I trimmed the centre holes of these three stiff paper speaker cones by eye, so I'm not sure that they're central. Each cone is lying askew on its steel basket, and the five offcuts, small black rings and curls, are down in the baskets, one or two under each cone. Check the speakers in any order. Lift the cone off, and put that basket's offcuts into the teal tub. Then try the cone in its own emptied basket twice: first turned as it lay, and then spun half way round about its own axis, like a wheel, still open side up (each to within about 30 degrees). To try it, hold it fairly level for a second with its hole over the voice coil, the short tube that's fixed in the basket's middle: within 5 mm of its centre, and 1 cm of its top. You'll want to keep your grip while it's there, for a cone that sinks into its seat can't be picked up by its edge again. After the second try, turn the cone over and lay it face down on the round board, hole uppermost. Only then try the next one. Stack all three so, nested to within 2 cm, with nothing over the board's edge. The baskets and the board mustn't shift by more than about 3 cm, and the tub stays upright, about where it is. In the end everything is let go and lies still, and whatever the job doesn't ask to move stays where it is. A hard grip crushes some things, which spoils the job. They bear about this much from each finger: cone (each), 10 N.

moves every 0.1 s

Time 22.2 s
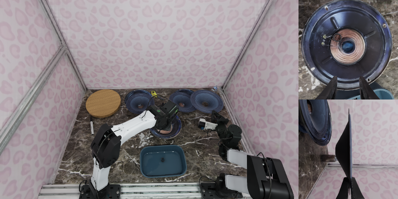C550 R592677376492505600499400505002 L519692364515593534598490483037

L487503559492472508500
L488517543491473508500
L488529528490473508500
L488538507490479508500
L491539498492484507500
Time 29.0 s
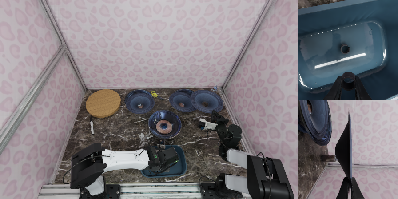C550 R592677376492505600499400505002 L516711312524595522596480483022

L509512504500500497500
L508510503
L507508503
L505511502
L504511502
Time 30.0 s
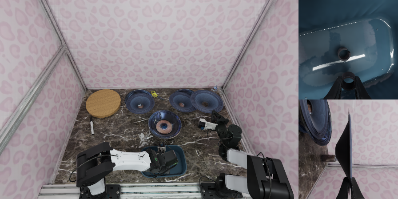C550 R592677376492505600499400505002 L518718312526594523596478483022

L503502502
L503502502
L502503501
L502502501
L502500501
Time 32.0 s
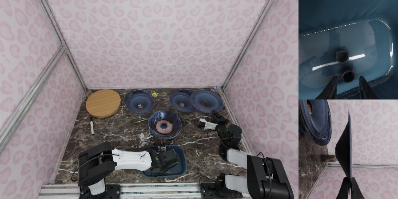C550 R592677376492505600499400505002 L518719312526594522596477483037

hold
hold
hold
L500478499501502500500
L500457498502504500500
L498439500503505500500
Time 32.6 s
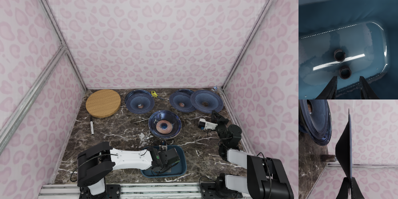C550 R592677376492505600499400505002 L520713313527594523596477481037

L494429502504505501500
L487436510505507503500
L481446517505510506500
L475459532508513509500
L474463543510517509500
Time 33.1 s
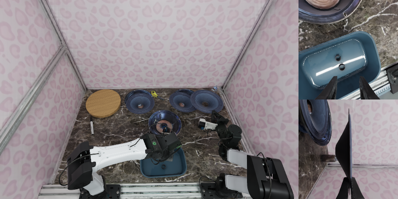C550 R592677376492505600499400505002 L520690322530591527593478471037

R479503492500501501500 L477465550512521508500
R458505485 L480465553513524507500
R443506478500502502500 L484466553513526506500
R448502477501506502500 L486469553513527507500
R457502478501511502500 L488473553512528508500
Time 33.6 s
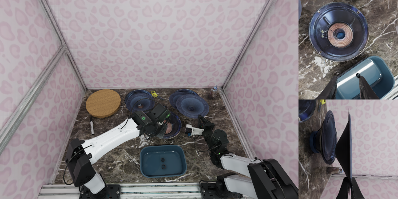C550 R568681369483508598499400507002 L512675348532588536586490449037

R461503479500513502500 L490474553512528508500
R463503479501514502500 L495483532508522506500
R463503481501515502500 L499492511504516504500
R462498483502515504500 L502500494500511503500
R459490484504515506500 L504501492499507501500
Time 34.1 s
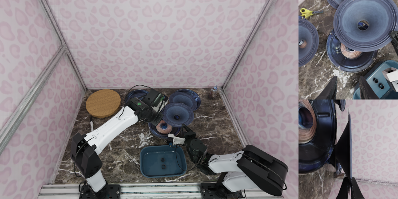C550 R545687359486512598495401512002 L509669360533586538575500434037

R457489484505515507500 L504500494499504500500
R456494483503514506500 L504499495
R465501486502512506500 L504499496
R474506488502511505500 L503498497
R490517494501509503500 L502498499
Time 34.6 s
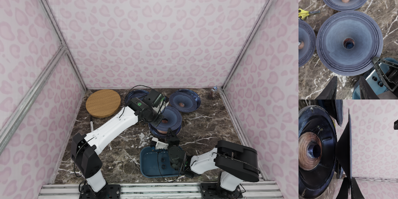C550 R526689352493510599499400510002 L510669359534587537573500432037

R498522497501507502500
R502518500502505504500
R502514500502504505500
R501510500502503505500
R501508500502502505500
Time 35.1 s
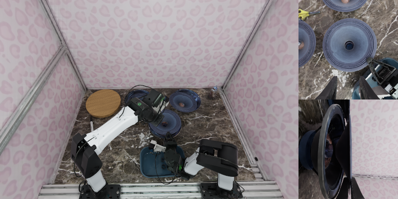C550 R526698352497510599498400510002 L510669359534587537573500432037

R501507499502502504500
R501506499502502504500
R501505499501502503500
R501504499
R501502499
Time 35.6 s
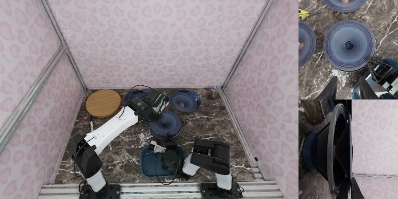C550 R526700352498509600501400509002 L510669359534586537573500432037

R501502499
hold
hold
hold
hold
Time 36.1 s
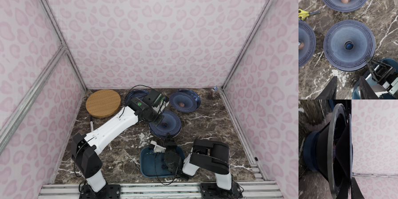C550 R526700352498509600502400509002 L510669359534587537573500432037

hold
hold
hold
hold
hold
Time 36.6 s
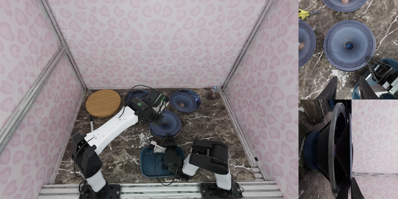C550 R526701352499508600502400508002 L510669359534587537573500432037

hold
hold
hold
hold
hold
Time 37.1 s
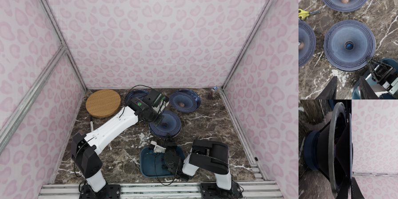C550 R526701352499508600502400508002 L510669359534587537573500432037

hold
hold
hold
hold
hold
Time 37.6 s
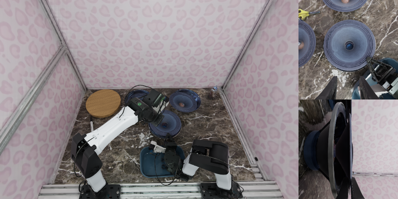C550 R526701352499508600502400508002 L510669359534587537573500432037

R499494500
R499487500
R499471500 L496486501500499500513
R500455500 L491472503500498500513
R501449501501495502500 L476462507505502495507
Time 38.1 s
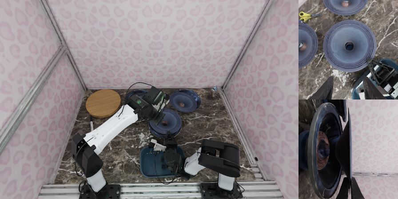C550 R526692352499508600503400508002 L510664360536585538573500432049

R502453502501491500500 L460463508508507491500
R503468503500483497500 L449476507515515488500
R504479503500476494500 L454478506525524483500
R503485502501470494500 L467482505535531483500
R498485500502465496500 L478481509543534484500
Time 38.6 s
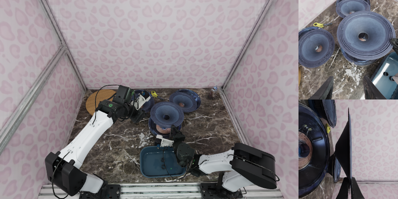C550 R531680355482507598504400507002 L488660363552573545564502424049

R493485498503460497500 L487481511548534488500
R490486495503457498500 L489479511552533491500
R487488492504454498500 L491478509555531494500
R485490488504451498500 L491479507557530497500
R484491484504449497500 L493482504558529500500
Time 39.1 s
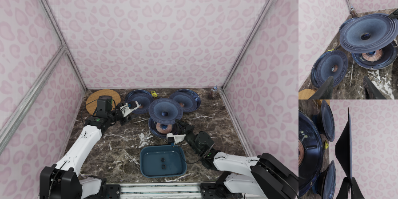C550 R535675360447505584501400507002 L479663367572542554541537417049

R484490479504448498500 L494485502558528502500
R483485476505447499500 L497490499558527504500
R483480477506447501500 L499497497557527506500
R486481477506448501500 L503502492556527507500
R491482475506448501500 L505501488556527507500
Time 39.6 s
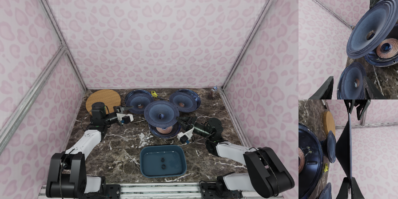C550 R535672362413504549499400507002 L477667370587516548517580443049

R495481474507449501500 L513496479555528507500
R499481474507450501500 L519492473554530506500
R499487474506462501500 L520490470548527505500
R500494474504475500500 L519493469541525504500
R500499476502485500500 L513495475528517502500
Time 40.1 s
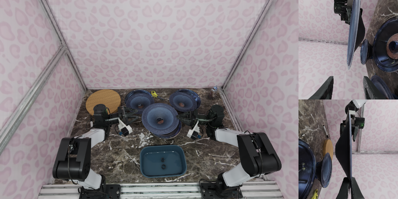C550 R534667359400501510500400502002 L483666364597501523501599489049

R501498484501491500500 L507497482518511501500
R501499488501494500500 L502499489510505501500
R502499491501495500500 L501502491506503501500
R501498493501496500500 L500503493503502500500
R501499495 L500503493
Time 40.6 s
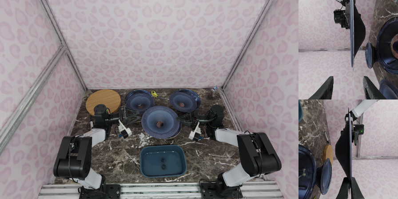C550 R534667355400500502500400501002 L484665362598499518500600501049

R501499498 L500503494
L500503496
L500502498
hold
hold
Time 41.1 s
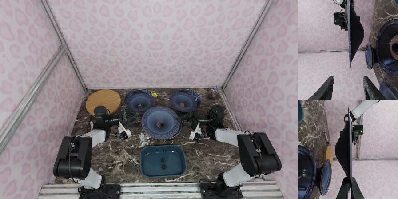C550 R534667355400500501500400501002 L484666360599499517501600502049

hold
hold
hold
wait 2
L504501495499504500500
L508503489499507500500
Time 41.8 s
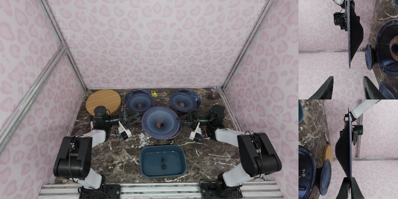C550 R534667355400500501500400500002 L485666360599499515501600501049

L511503485499509500500
L511504486499509500500
L507504490499507500500
L507504495499504500500
L508504497499503500500
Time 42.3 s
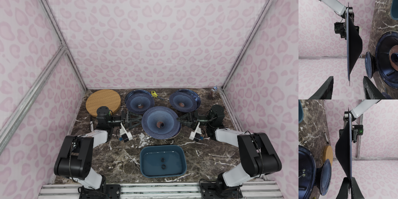C550 R534667355400500501500400500002 L489667355600499506501600500049

L508503499
L508502501
L508502503
L509501503
L506501505
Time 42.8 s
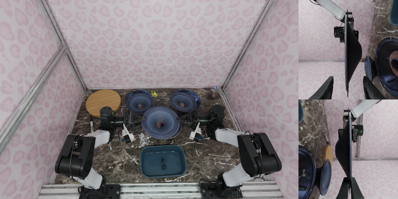C550 R534667355400500501500400500002 L492667353600499502501600499049

L503500506
L500500507
L500500507
L500500507
L500500507
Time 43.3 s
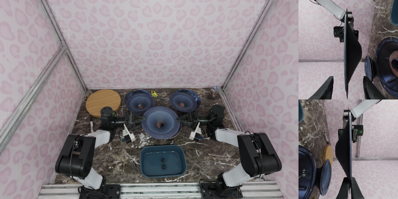C550 R534667355400500501500400500002 L492668354600499503501600499049

L500499506
L500498504
L500497503
L500498502
hold
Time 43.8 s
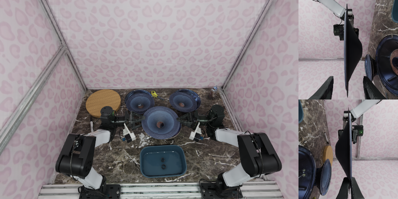C550 R534667355400500501500400500002 L493667355600499505501600499049

hold
hold
hold
L500500500500500500460
L500500500500500500460
L500500500500500500474
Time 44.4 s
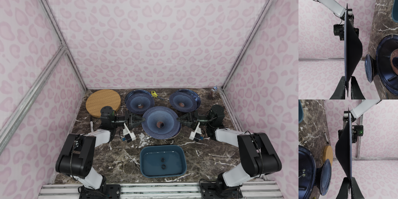C550 R534667355400500501500400500002 L493667355600499505501600499008

L500500500500500500495
hold
hold
hold
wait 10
R500499500500500500524
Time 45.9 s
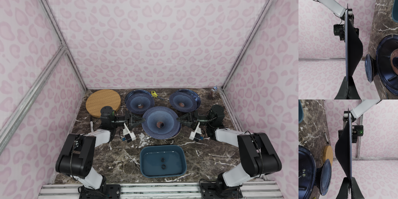C550 R534667355400500501500400501007 L493667355600499505501600499002

R500500500500500500524
R500500500500500500513
hold
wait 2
R508500509500507500500
R516500519500513500500
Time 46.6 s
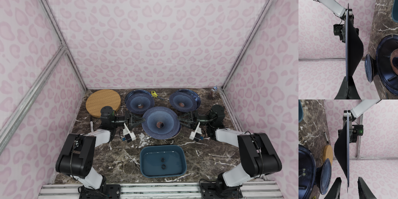C550 R535667356400500504500400500025 L493667355600499505501600499002

R523499527500518500500
R524499530500520500500
R526500532500520500524
R527500532499519500524
R539499535499525501513
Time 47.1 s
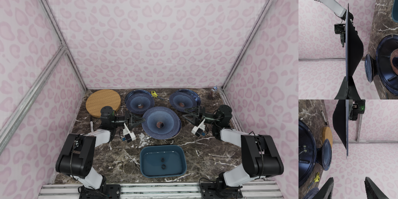C550 R546666367404501528499400500048 L493667355600499505501600499002

R550498537500531501500
R560497535500536501500 L506502499499490500500
R563494531501537500500 L512505499499480500500
R556493526502532500500 L516506498499471501500
R549496523501526500500 L515502502501466501500
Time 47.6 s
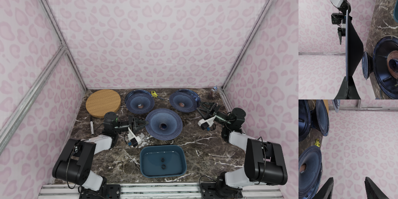C550 R569664378424500565499400499049 L498670352598501519500600496002

R530501515499517501500 L512500509501462501500
R516502509499509501500 L509504513500460501500
R505502504499504501500 L506506516499458501500
R502502502 L503506516499457501500
R500502502 L500505517500456501500
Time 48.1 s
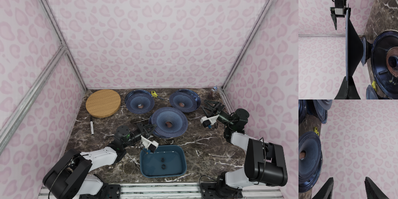C550 R575665381432500573499400499049 L508673350584505555498600494002

R500502502 L497503516500455500500
L495503516500455499500
L495505517500456499500
L496499518502456497500
L498491516504457494500
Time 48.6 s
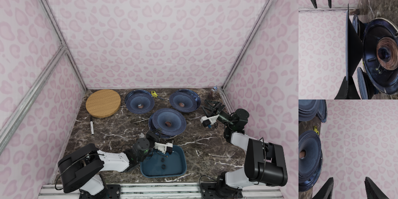C550 R575665381433500574500400500049 L515682351552514584491599490002

L500490512504459492500
L500494509504460492500
L501499507503462492500
L501504505503464493500
L499509503502470494500
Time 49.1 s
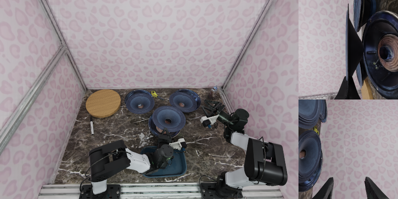C550 R575665382433500574500400500049 L522685352515510598496599490002

L497514501502474496500
L493520500501482496500
L493523500501488496500
L493521500501492496500
L496517500502495495500
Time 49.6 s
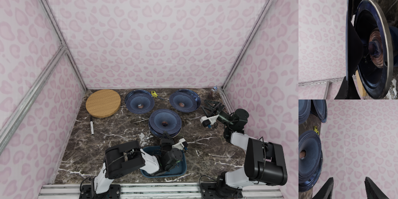C550 R575665382432500574500400500049 L521695352497511599495599489002

L499511500502497494500
L500507500503498492500
L500504500503498492500
L500504500503498493500
L499503500502498494500
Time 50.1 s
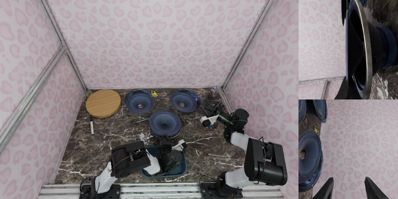C550 R575665382432500574500400500049 L521700353496510599497599490002

L499502500502499495500
L499500500502499495500
L499500500502499495500
L499499499501499496500
L499499499501499497500
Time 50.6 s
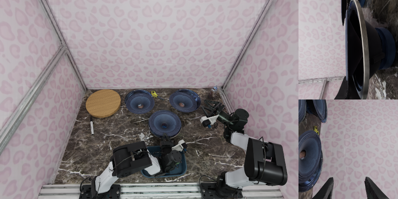C550 R575665382432500574500400500049 L521701353496510599499600490002

L499499499501499497500
L499499499501499497500
L499499499501499497500
hold
hold
hold
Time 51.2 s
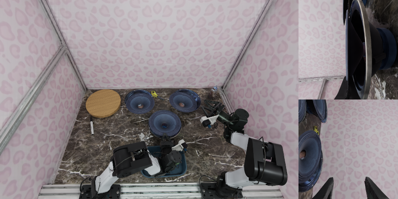C550 R575665382432500574500400500049 L521700352495509599501600491002

hold
hold
hold
hold
hold
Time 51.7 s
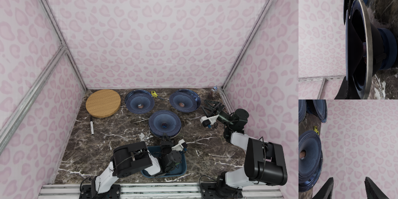C550 R575665382432500574500400500049 L521700352495509599502600491002

hold
hold
hold
hold
hold
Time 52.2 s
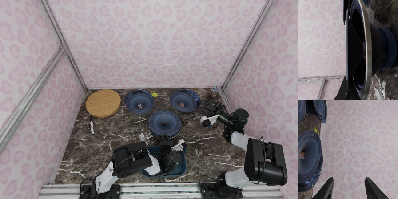C550 R575665382432500574500400500049 L521700352495509599502600491002

hold
hold
hold
hold
L500494500
L500488500
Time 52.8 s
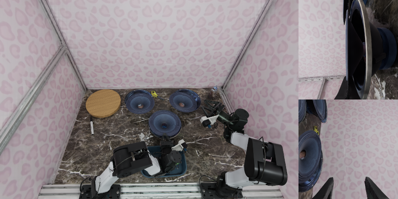C550 R575665382432500574500400500049 L521700352495509599501600491002

L499474500
L499460500
L492439505501499498500
L484427510501497498500
L472429518499498489500
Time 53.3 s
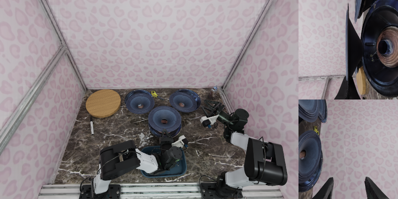C550 R575665382432500574500400500049 L518685353494508599504600492002

L463436523498499481500
L455453528498499468500
L453471527497500460500
L454489526497500455500
L456495525498499451500
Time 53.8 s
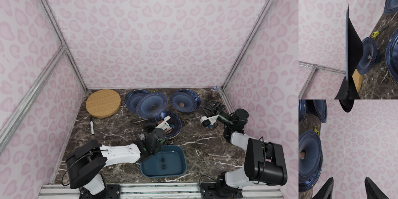C550 R575665382432500574500400500049 L498669365491512599545589493002

L459496524499498448500
L461495524501497446500
L463493523502497444500
L464493522503496444500
L465492521504496444500
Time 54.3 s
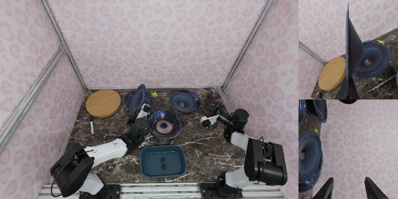C550 R575665382432500574500400500049 L479670375489518598589546502002

L466491521505496444500
L466491520505495444500
L467490520506495444500
L467489520507495444500
L467489521508495444500
